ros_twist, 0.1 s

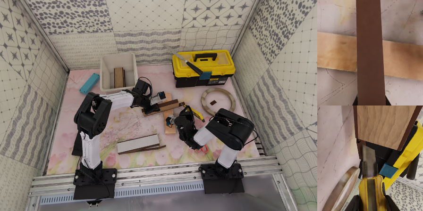R 317 -176 86, 94 -24 -26, 32 28 91, 33. L 355 -5 49, 12 -63 -77, -98 -19 1, 22. Camera -158 9 920, 52 -2 -85, -4 -100 0

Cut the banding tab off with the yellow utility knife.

right_twist: {linear: {x: -0.005, y: -0.008, z: -0.028}, angular: {x: 0.00, y: 0.00, z: 0.00}}
right_gripper: {position: 0.000}
left_twist: {linear: {x: 0.000, y: 0.000, z: 0.000}, angular: {x: 0.00, y: 0.00, z: 0.00}}
left_gripper: {position: 0.000}
